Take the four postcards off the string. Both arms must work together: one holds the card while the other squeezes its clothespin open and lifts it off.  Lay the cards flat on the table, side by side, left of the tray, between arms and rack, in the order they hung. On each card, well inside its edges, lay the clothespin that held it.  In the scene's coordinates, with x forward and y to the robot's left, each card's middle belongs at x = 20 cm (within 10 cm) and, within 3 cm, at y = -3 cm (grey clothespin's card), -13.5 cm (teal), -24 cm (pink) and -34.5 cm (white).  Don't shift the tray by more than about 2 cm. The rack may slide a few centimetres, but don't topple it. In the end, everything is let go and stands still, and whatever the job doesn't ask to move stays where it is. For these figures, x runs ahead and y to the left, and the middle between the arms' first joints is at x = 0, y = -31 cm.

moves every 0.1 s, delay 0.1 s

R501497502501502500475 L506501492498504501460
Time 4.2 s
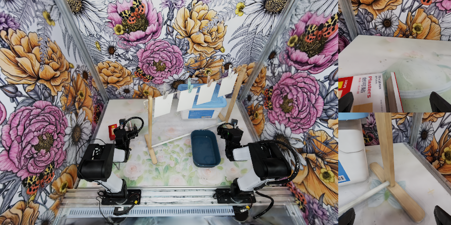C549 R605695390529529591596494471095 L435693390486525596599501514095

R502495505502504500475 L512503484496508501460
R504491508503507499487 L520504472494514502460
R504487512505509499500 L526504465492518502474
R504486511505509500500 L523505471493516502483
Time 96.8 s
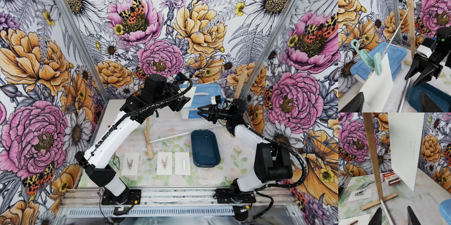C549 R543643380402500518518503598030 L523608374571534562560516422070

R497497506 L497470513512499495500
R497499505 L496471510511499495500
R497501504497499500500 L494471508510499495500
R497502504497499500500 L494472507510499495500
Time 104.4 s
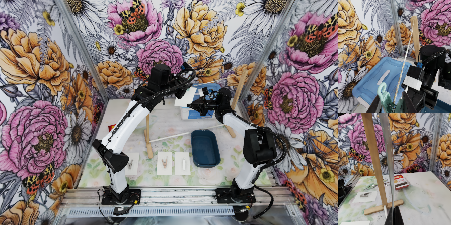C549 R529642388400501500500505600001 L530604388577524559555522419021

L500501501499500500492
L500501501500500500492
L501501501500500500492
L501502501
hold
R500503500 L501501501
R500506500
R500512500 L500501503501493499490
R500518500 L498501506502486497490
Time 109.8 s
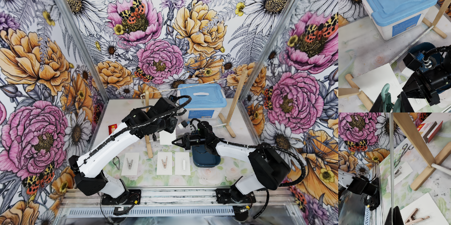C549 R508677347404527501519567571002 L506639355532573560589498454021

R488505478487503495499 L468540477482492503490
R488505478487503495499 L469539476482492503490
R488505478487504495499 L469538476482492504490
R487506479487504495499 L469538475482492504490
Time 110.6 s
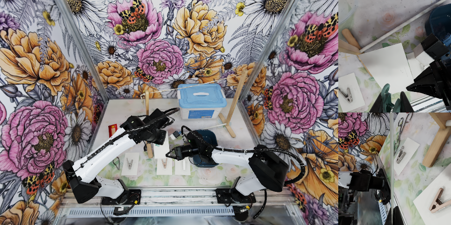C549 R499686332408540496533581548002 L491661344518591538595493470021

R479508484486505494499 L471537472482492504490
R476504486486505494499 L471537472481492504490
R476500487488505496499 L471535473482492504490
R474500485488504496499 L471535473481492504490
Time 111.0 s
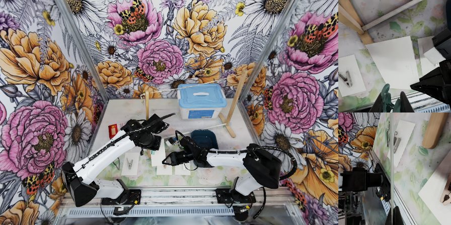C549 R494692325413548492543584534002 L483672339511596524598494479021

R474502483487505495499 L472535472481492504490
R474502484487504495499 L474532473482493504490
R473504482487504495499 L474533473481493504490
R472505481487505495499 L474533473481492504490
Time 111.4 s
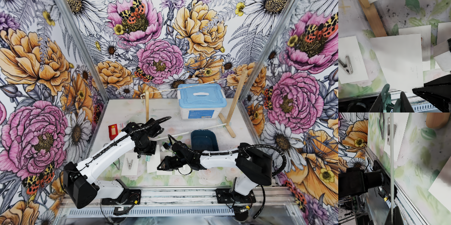C549 R487697319416553488550584521002 L477682334506599510599495487021

R473505480487504496499 L474531474481492504490
R477505485490504497499 L479527477483494503490
R481504492493503499499 L483522480485496503490
R483503496496503501499 L486519482487497502490
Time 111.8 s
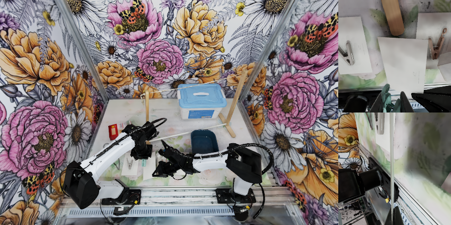C549 R482703312420558483557581509002 L471690330502600497600497497021

R483500496498501502499 L488516484489498502490
R483495496499501504499 L489514485490499502490
R482491497500500505499 L490512486490499502490
R484492498500500505499 L490512485490499502490
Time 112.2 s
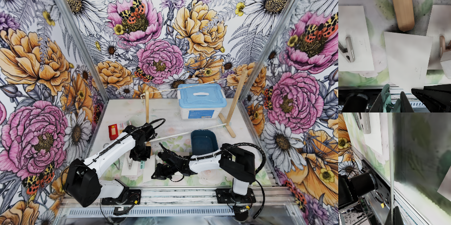C549 R480707311422560482560580504002 L469693329501600492600499499021

R485494498500499504499 L490511485491499501490
R486496497500499503499 L490511485491499501490
R488497496 L491509485491499501490
R490496496 L493507486492500501490
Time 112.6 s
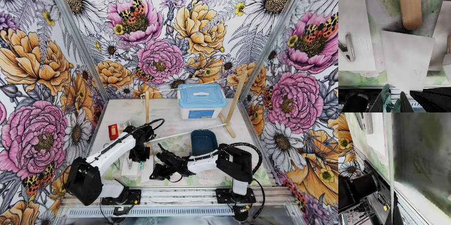C549 R477708311420558482558581504001 L467695328501599489600499502021

R493496497 L494506486493500501490
R494496497 L494505487493501501490
R494496497 L494504486493501501490
R494496498 L494504487493501501490
R495496498 L494504487494500501490
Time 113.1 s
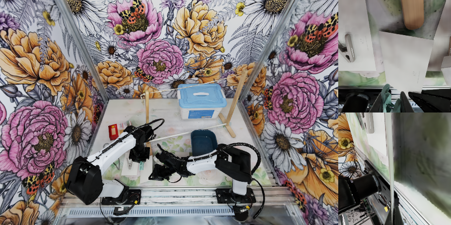C549 R476708310420558482558581504001 L467696328501599488600499501021

R497496499 L494503487494500501490
R498497500 L495501489495500501490
R498497501 L497499493497500501490
R498497501 L498499496
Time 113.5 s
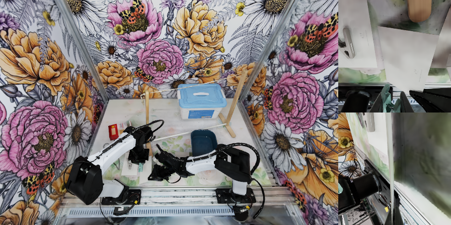C549 R476707310420558482558581504001 L466697325500599483600500501021

R499498501 L499499498
hold
hold
hold
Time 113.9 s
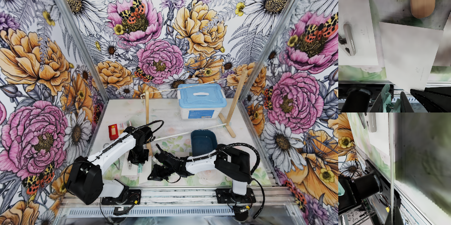C549 R476707310420557482558582504002 L466697324500598482600501501021

hold
R500499500500500500529
R500499500500500500529
R500499501500500500519
hold
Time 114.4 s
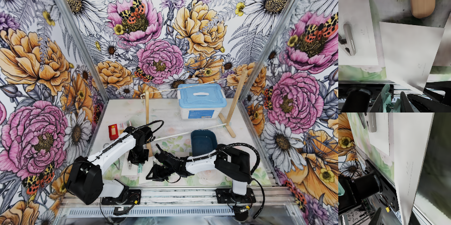C549 R476707310420557482558582504029 L466697324500598482600501501021

hold
hold
R510499501 L504513502
R520499501 L508527502
R520500499 L508525503
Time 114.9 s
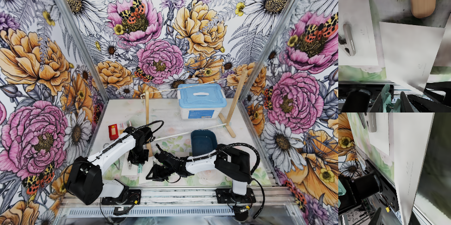C549 R477708310421558482558581504029 L466699324499598482600501501021

R522497500 L512527506
R519493501 L514525510502499498490
R520493500 L514528508
R514493500500499503500 L511521507
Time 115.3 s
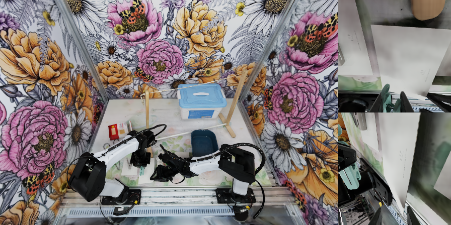C549 R483709310422560482560580504029 L467707324498598481600502501021

R511491499500499503500 L511517507
R510490499500499503500 L510515507
R512489499500499503500 L509516505
R511490499 L508516503
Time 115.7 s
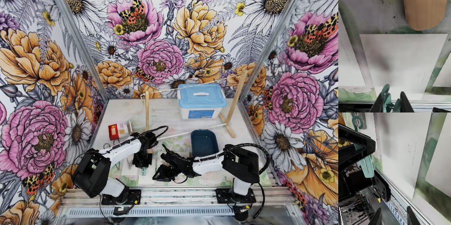C549 R485707310421559482559581504029 L469711325499598482600501501021

R511493499 L508514503
R511495498 L508513503
R512495499 L508513503
R512495499 L507512503
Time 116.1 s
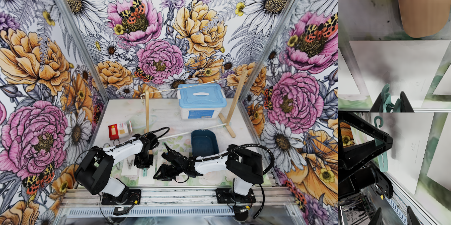C549 R486705310420558483558582505029 L470714325500598482600501501021

R511497498 L506510502
R510499498 L505507502
R509500497 L504505501
R508500498 L503505501
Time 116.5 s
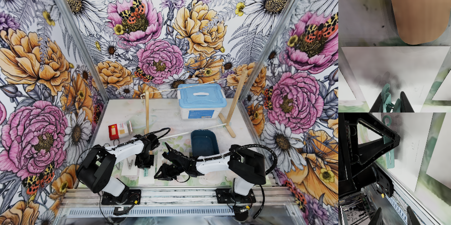C549 R487704310420557483557582505029 L471715326500599483600500501021

R507499498 L503505500
R507499498 L503505500
R506499498 L502504500
R503499499 L501502500
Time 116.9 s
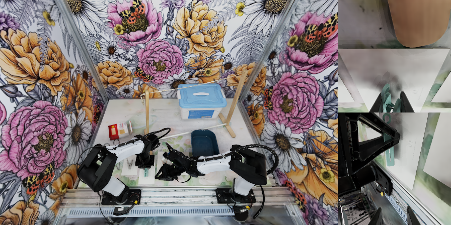C549 R488704310420557482557582505029 L472717326500598482600500501021

hold
hold
hold
hold
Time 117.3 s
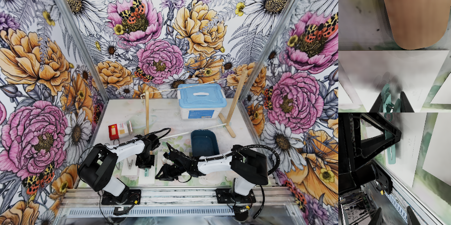C549 R489704310420557481557582504029 L472717326500598483600500502021

R510490502500503500535 L500500499500500500540
R521479504500506500535 L500500499500500500540
R528470505500508500519 L500500500500500500531
R534461508500511500500 L500480500500500500506
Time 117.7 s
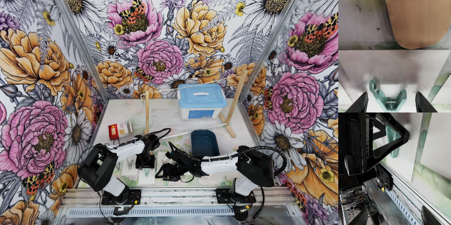C549 R494698310418555484556583504064 L472717325500598482600500502062

R540462509499514498500 L500461500
R547464509497515495500 L487445503508500500500
R549466509496516494500 L472436505516500500500
R550469509495516492500 L456437502520500501500
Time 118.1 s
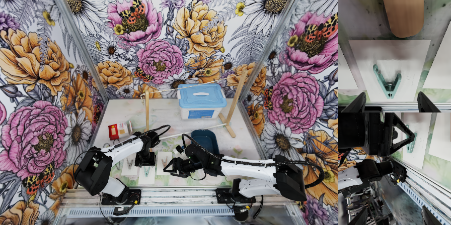C549 R506680312414551495551586500064 L471705327504599489600496502065

R549469509495516492500 L447439503521501504500
R548463510496516493500 L447441504521502506500
R548459509496516494500 L448441504522503507500
R534475506496512494500 L462459502515504506500
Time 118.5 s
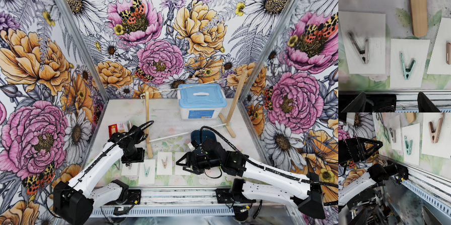C549 R521665315415552507551586492064 L457686329505599513600495506065

R519493503495508493500 L476477500508505506500
R507508501495504493500 L489492500502506506500
R502508502496503494500 L494495502502504504500
R500501503498503498500 L495494504503503503500
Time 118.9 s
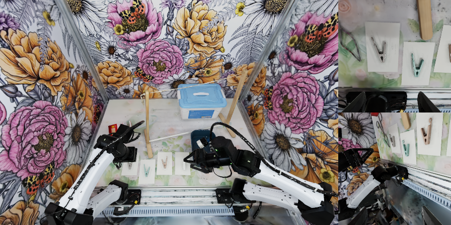C549 R526664315418556509555583487064 L452682328502599516600498503065

R499498504499503499500 L495493504504502502500
R498495504 L496492504504501502500
R498495503 L497494503504500501500
R498496501 L498496502
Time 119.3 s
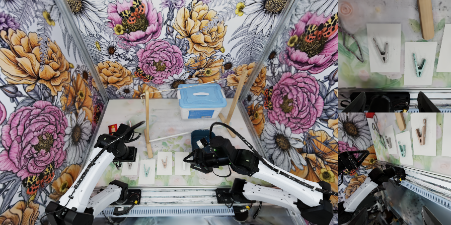C549 R526664316419557510556582485064 L451681328500598519600500500065

R499498500
hold
hold
hold
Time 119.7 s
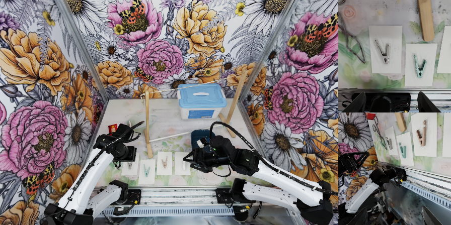C549 R526664316419557511556582485064 L451680328500598520600500501065

hold
hold
hold
hold
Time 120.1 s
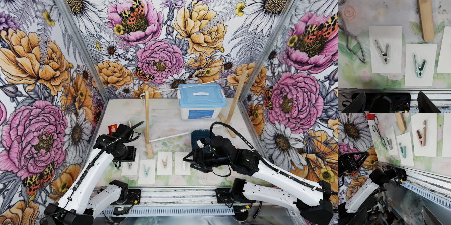C549 R526664316419557511556582485064 L451680328500598520600500501065

hold
hold
hold
hold
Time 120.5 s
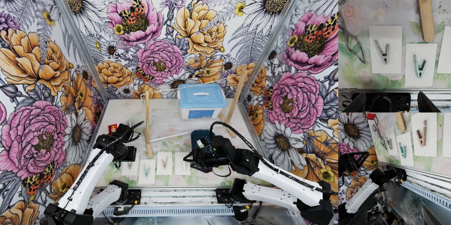C549 R526664316419557511555582485064 L451680328500598520600500501065

hold
hold
hold
hold
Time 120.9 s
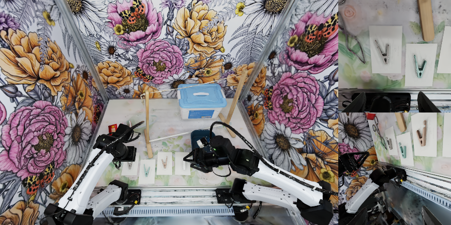C549 R526664316419557511555582485064 L451680328500598520600500501065

done
